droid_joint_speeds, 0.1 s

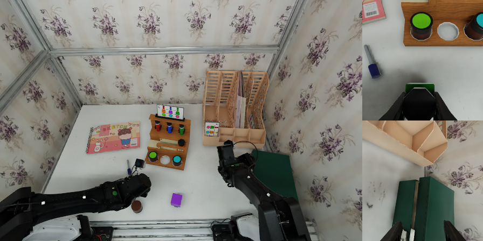R joints 10 71 31 -18 51 -19, 272 -384 105, 48 -70 -52, -1 -60 80, 51. L joints -62 74 32 -16 -31 -40, 211 93 67, 68 -16 -72, -22 -98 1, 34. Camera -127 -76 873, 65 -1 -76, -2 -100 0

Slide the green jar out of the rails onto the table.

[0.00, 0.00, 0.00, 0.00, 0.00, 0.00, 0.42, -0.01, 0.02, 0.01, -0.01, -0.01, -0.01, 1.00]
